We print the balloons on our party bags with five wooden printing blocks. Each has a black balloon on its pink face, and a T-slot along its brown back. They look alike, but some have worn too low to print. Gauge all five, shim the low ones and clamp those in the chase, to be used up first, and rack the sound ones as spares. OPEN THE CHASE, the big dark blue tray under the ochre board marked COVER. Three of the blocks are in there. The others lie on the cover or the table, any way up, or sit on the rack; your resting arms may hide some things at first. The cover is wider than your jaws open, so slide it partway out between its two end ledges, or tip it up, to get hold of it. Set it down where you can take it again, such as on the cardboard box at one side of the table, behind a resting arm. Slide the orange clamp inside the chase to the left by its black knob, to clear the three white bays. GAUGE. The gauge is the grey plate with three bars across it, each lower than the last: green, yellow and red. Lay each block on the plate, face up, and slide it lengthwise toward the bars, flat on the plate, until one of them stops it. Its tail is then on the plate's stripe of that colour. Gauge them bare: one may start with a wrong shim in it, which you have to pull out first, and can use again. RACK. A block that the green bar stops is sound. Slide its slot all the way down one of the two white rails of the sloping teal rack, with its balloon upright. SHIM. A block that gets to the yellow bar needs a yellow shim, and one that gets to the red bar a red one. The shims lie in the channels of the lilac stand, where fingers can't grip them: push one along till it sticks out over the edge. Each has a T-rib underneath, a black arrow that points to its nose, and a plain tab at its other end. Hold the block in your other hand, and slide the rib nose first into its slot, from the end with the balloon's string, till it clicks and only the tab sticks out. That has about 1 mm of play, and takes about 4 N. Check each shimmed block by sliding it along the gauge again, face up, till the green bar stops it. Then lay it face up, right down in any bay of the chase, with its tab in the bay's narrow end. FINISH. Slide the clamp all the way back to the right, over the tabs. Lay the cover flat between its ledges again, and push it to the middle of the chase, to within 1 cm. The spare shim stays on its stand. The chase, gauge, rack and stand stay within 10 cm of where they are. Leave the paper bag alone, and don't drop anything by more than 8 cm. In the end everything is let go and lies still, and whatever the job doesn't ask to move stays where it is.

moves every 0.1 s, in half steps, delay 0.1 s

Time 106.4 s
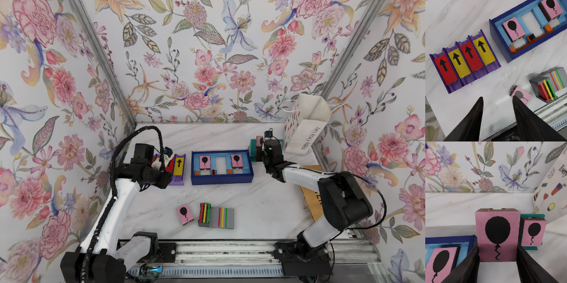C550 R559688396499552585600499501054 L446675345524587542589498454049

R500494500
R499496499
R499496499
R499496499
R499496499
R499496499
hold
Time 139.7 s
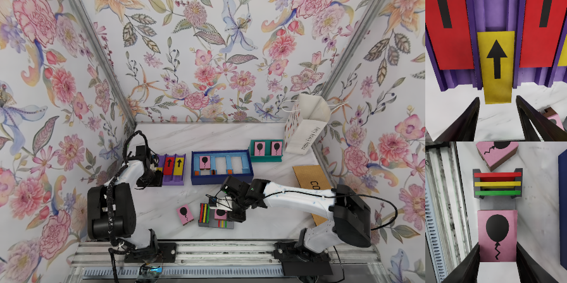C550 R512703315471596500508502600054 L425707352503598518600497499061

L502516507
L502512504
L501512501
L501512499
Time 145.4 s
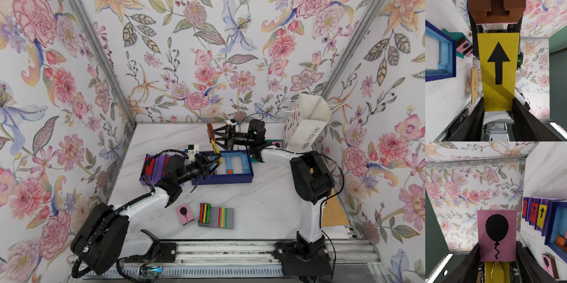C550 R494657387401500510499600495054 L504657355587500549499400502043

L500504500
hold
hold
hold
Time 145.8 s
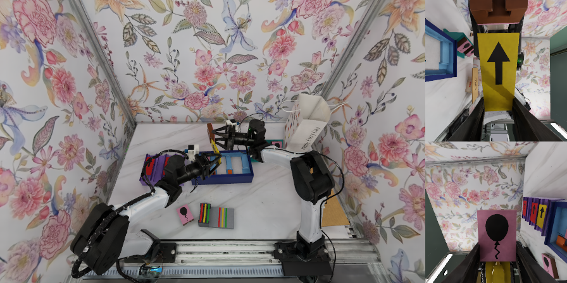C550 R494657387401500510499600495054 L504658355587501549500400502043

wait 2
L499500504500498497490
L496500507501498496490
L495500512500496494490
L493500513500496494490
L495504512497496494490
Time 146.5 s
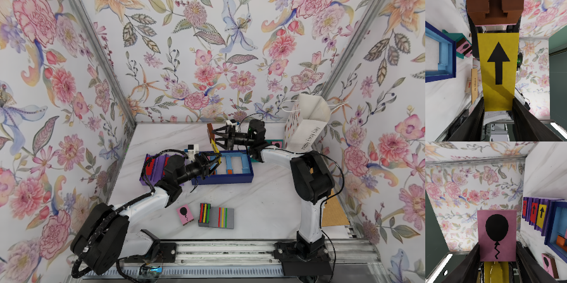C550 R494657387401500510499600495054 L504657355587500549499400501043

L496506510
L496508507
L497508506
L497510506
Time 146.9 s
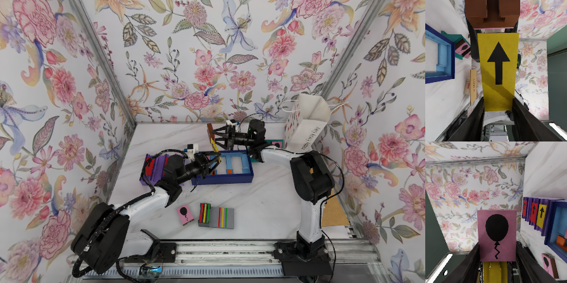C550 R494657387401500510499600495054 L504657356587498550498400501043

L499510504
L497508503
L497508500
L499508499
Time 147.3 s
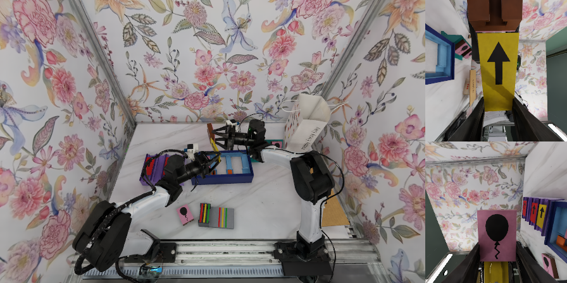C550 R494657387401500510499600495054 L504657357586498551496400502043

L500508497
L500510497
L501508499
L501506499
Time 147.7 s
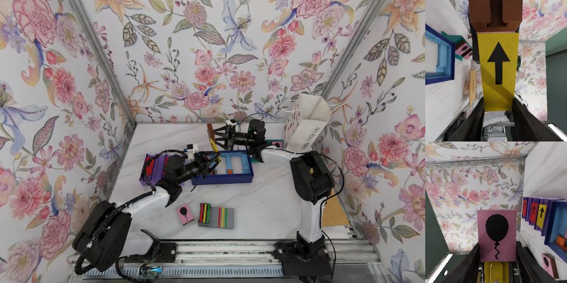C550 R494657387401500510499600495054 L503657357586498551496400502043

hold
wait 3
L499500504
L496500510
L495498514
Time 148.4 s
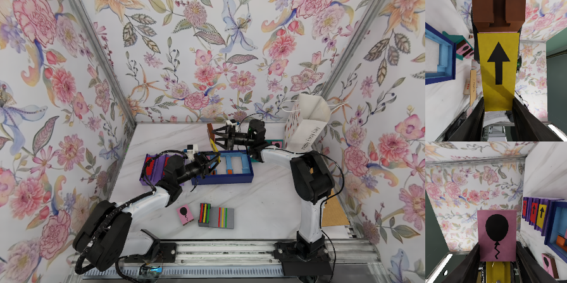C550 R494657387401500510499600495054 L503658357586499551497400503043

L494494519
L496488516
L500482511506502500490
L502476507507502498490
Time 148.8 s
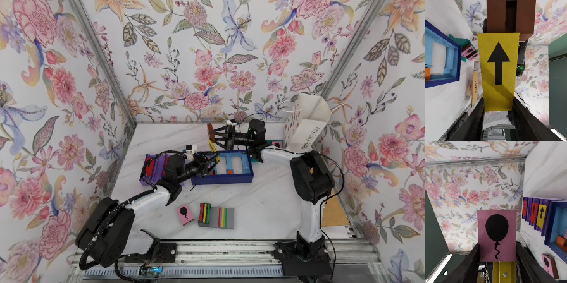C550 R494657387401500510499600495054 L502661359585501552498400505043

L502474507507502498490
L502474507507502498490
L502474507507502498490
L502474507507502498490
L502478507507500498490
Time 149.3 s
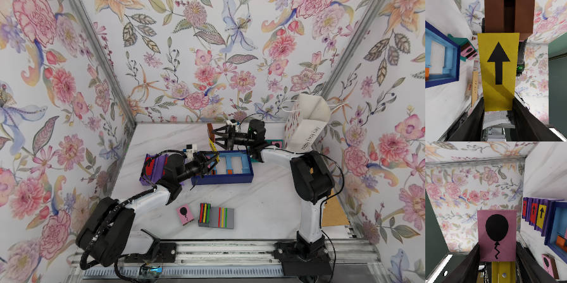C550 R494657387401500511499600495054 L502659359586500551498400504043

L499490504
L497498500
L494502500
L493502499
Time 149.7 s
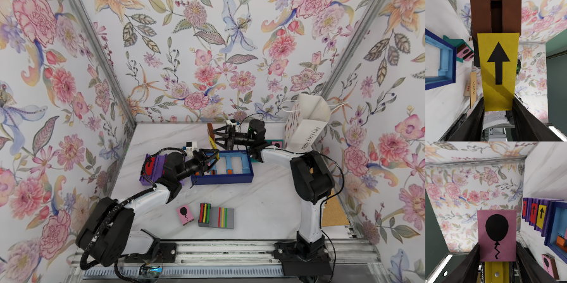C550 R494657387401500511499600495054 L502657360586498551497400502043

L493502499
L492502500
L486502503500508500490
L480502506500516500490
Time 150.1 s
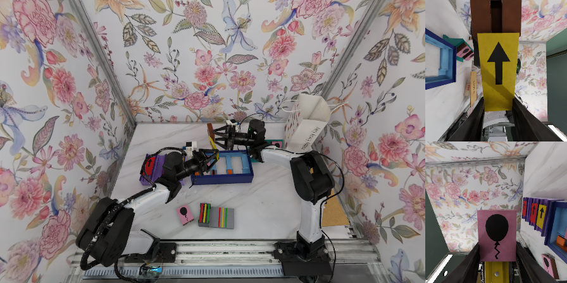C550 R494657387401500511499600495054 L502657360587498550497400502043

L479502514500520500490
L481502515500520500490
L486502515500516500490
L488500519500510500490
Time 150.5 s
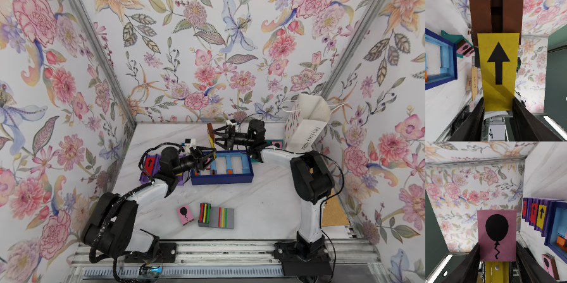C550 R494657387401500511499600495054 L499658362591498541497400502043

L494500519
L495500517
L498500511
L497500506
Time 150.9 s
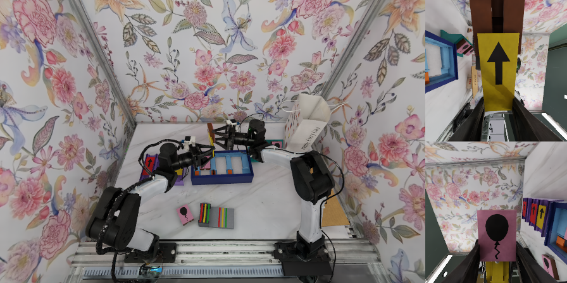C550 R494657387401500511499600495054 L498658364593499537497400503043

L497498503
hold
hold
hold
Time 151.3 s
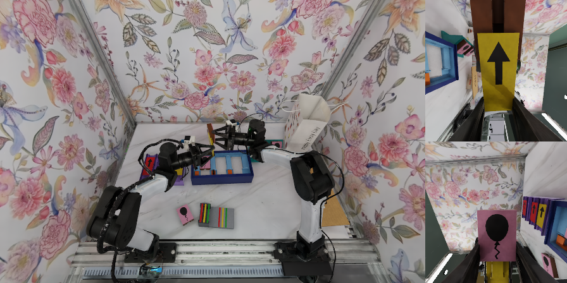C550 R494657387400500510499600495054 L497658365593499538497400503043

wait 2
R498498490501496501490 L495498512501494499490
R495498479501492501490 L488498522501488499490
R491496459501484501490 L479500538499482499490
R491492445501478501490 L471500552499474499490
R490488431503474500490 L464498565500470497490
R492482417504470501490 L459494574501466499490
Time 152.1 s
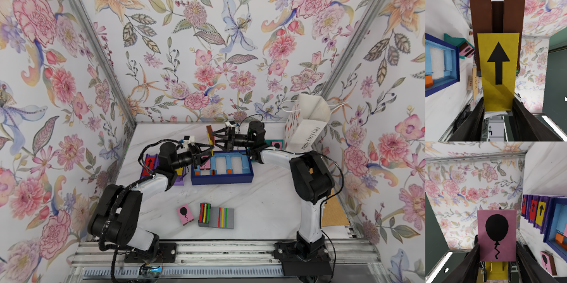C550 R494659385400500507500600495054 L497659367592499540498400504043

R493476407504466501490 L455488578504466498490
R490472393506460503490 L447486590504460498490
R485472386506454503490 L439488596504454498490
R481476382506452503490 L436490596503450500490
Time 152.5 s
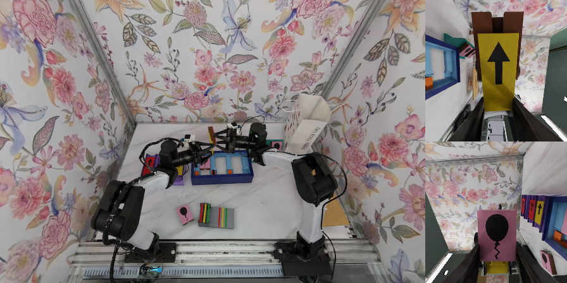C550 R495659382400500509500600494054 L496660370592499539498400504043

R485478402506456503490 L448490574501456499490
R485478402506456503490 L448490574501456499490
R483476403506456503490 L447488576503456497490
R483476403506456503490 L447488576503456497490
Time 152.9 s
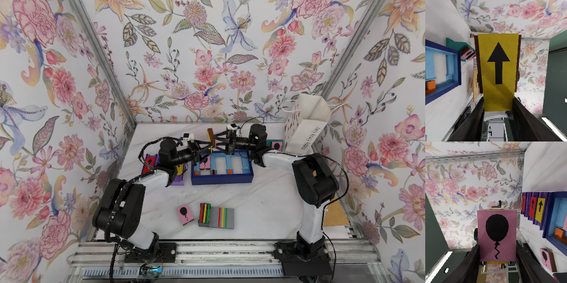C550 R495659381400500508500600494054 L496660371592500540498400504043

R483476403504456501490 L447488576503456497490
R483474403506456503490 L447486576503456497490
R487474414506460503490 L455486567503460497490
R490476425504466501490 L460486558503466497490
R492478444504474501490 L471484544503476497490
R496480461504484501490 L481484529503484497490
R499480475504490501490 L489484517504490498490
R502482489504498501490 L497484506504498498490
R503482494504500501490 L501482501504502498490
R504482501503504500490 L506482497504504498490
R504484501 L506484497
R504486498 L504486496
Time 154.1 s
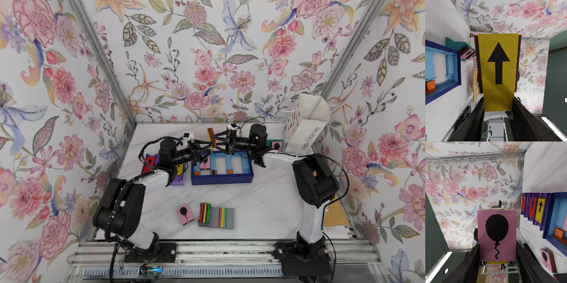C550 R495658381400500509500600495054 L496660371592500539498400504043

R503486497 L503486497
R503486497 L504486498
R503486497 L504486498
R503486497 L503486497
R503488497 L503488497
R503494497 L503492497
R501496499 L503496497
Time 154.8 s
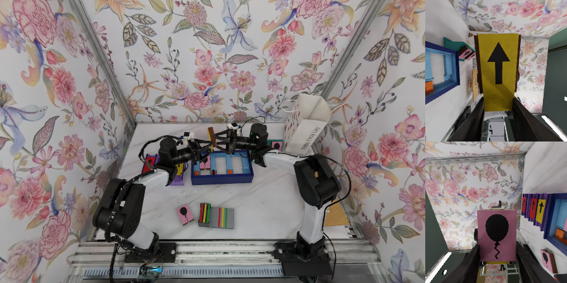C550 R496657381401500510500600495054 L496658371592499538497400503043

L503496497
L500496497
L500496497
hold
L500496497
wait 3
